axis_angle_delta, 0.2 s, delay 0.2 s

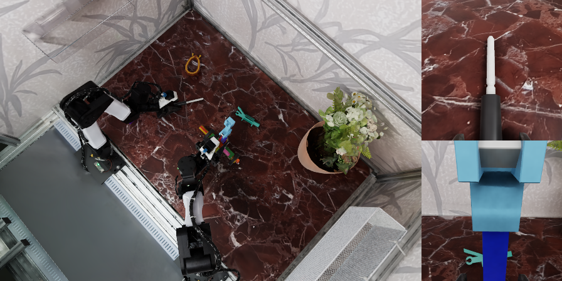R 363 -25 181, 100 2 -7, 2 -100 0, 36. L 362 247 14, 75 -44 -50, -51 -86 0, 39. Camera 179 -152 1166, 15 15 -98, 71 -70 0

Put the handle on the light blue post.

right position: 0.0 0.0 0.0; gripper: 3.1
left position: 0.0 0.0 0.0; rotation: -0.30 -0.26 0.92 0.2; gripper: 3.5
